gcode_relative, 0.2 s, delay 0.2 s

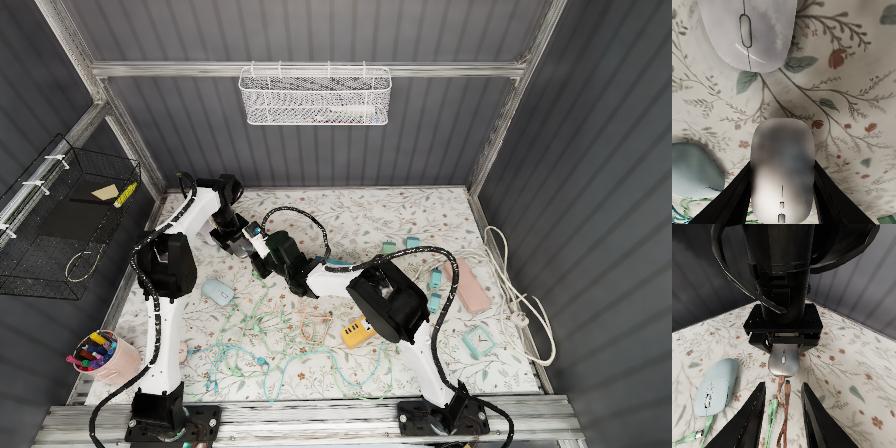R 404 158 122, 60 71 -37, 76 -65 0, 38. L 471 232 52, 0 -5 -100, 73 -69 3, 57. Camera -124 -63 885, 63 -1 -78, -2 -100 0

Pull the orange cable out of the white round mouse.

T1 G91 G1 X-0.5 Y0.0 Z-0.1 A0.0 B0.0 C0.0 S37.6
T2 G91 G1 X0.0 Y0.0 Z0.3 A0.0 B-0.1 C-0.2 S16.0
